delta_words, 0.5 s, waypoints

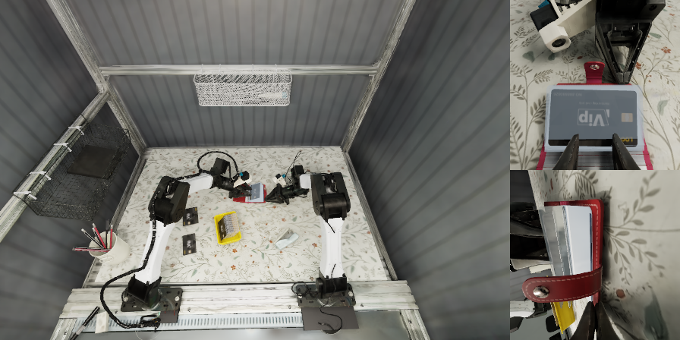R 55 873 527, -86 51 -2, 51 86 -1, 0. L -34 865 565, 86 51 -3, -2 -1 -100, 32. Camera 886, 0 78 63, 100 1 0

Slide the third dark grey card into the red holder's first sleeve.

R left 1 up 5 tipaway 0 L down 5 tipnear 1 open 1
